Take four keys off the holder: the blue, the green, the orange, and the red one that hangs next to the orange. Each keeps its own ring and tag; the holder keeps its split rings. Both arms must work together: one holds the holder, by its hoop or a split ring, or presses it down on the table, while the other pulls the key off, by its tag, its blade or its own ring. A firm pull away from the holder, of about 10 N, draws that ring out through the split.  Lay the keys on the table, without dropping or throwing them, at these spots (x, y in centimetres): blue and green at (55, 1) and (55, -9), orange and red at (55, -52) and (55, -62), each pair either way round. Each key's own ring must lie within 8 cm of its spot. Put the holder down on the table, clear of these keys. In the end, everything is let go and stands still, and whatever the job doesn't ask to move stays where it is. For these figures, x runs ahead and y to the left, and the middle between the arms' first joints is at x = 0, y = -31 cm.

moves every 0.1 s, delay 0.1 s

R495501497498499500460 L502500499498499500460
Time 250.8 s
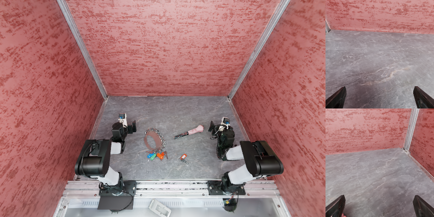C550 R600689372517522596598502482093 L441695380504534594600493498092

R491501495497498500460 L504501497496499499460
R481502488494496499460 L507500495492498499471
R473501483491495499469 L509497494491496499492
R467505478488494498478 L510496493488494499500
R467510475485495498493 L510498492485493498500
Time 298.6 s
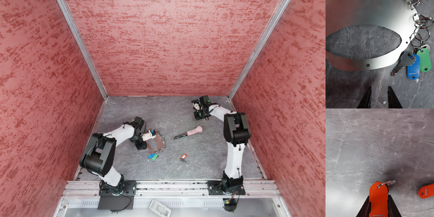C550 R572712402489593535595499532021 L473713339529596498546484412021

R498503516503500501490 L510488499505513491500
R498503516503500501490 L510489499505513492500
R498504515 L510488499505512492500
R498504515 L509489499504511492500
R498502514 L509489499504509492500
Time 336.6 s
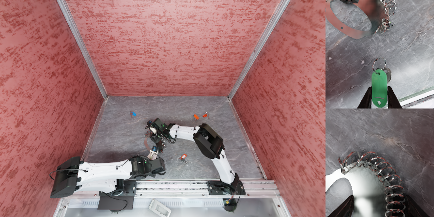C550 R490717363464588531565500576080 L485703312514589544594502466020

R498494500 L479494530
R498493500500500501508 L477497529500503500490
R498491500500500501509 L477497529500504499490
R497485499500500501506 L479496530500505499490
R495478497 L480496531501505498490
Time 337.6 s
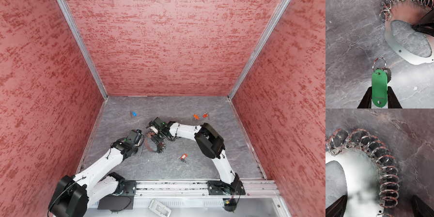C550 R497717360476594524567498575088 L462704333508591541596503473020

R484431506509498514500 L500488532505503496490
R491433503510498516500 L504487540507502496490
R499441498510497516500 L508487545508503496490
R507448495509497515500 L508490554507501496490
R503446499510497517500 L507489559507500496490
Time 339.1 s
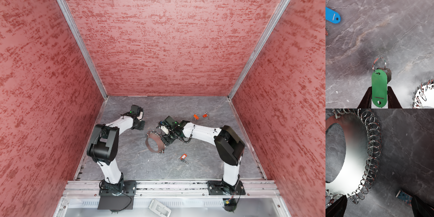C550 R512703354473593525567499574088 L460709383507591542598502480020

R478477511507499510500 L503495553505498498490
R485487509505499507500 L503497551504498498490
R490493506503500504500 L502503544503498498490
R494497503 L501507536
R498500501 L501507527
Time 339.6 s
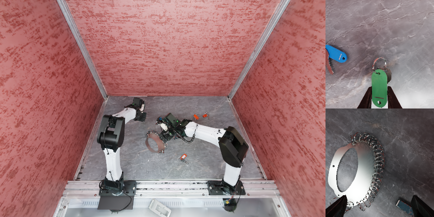C550 R507697357464588531566501575088 L461712400506589545598502482020

L502506522
L503504520
R501502500 L502502519503499498490
R501502500 L502501518503499498490
R501502500 L502499518504499498490
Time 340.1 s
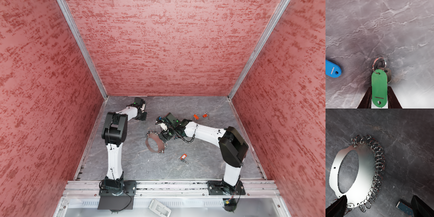C550 R506696357464588531566501575088 L461718404506590542598502482020

R501502500 L502496518504499498490
R501502499 L502497517505499498490
R501503499 L502498517505499498490
R501503499 L502500515504499498490
R502503500 L501500513503499498490
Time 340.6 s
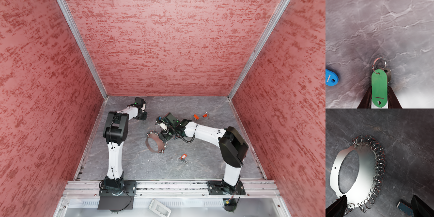C550 R506696357464588531566501575088 L462719406506590544598502482020

R502503500 L501500511503499498490
R502503500 L501500508502499498520
R501502500 L500500508502499498520
R501502500 L500500507502499498517
R501502500 L501498507
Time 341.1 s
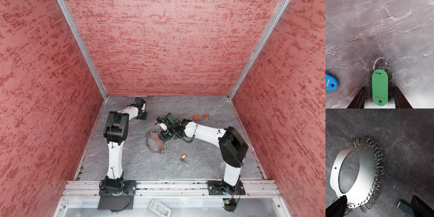C550 R506696357464588531566501575088 L462720407506589544598502483038

R501502500 L501498507
R501502500 L501498506
R501502500 L501498505
L501498503
L501498502
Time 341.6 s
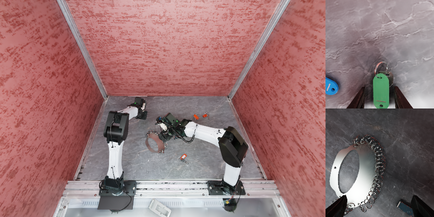C550 R506697357464588531566501575088 L462720409507589546599501483038

L501498501
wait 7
L499483492
L498467484
L496453476
L495442470
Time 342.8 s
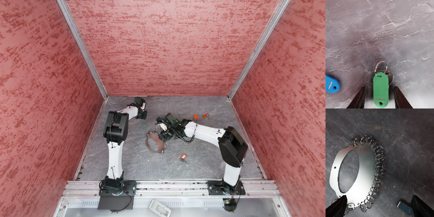C550 R506697357464588531566501575088 L461715407507588546599501483038

L496457475
L497480479497500501500
L497501481494500501500
L497508482493500501500
L497507485495500501500
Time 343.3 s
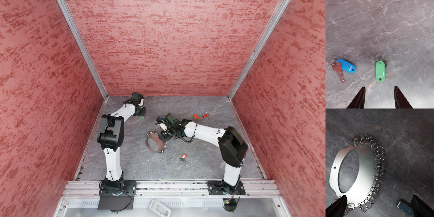C550 R506697357464588531566501575088 L461703404508587549599501483038

L497505487496500501500
L498503489497500501500
L499498494
L499494498
L500493500
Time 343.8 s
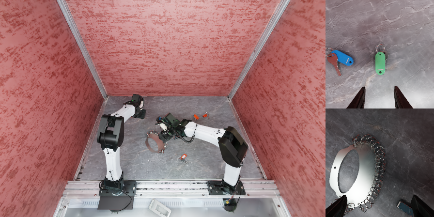C550 R506697357464588531566501575088 L460705401507589545599501483038

L500495501
hold
hold
hold
hold
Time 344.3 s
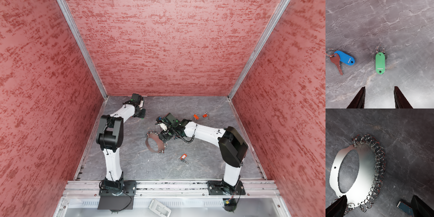C550 R506697357464588531566501575088 L460704401507589546599501483038

hold
hold
hold
hold
hold
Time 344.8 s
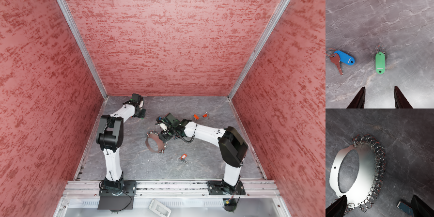C550 R506697357464588531566501575088 L460704401507589546599501483038

hold
hold
hold
hold
hold
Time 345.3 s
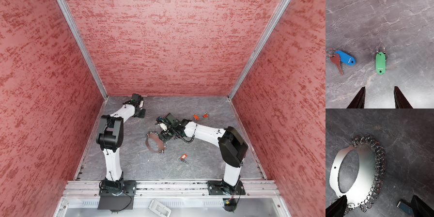C550 R506697357464588531566501575088 L460704401507589546599501483038

done
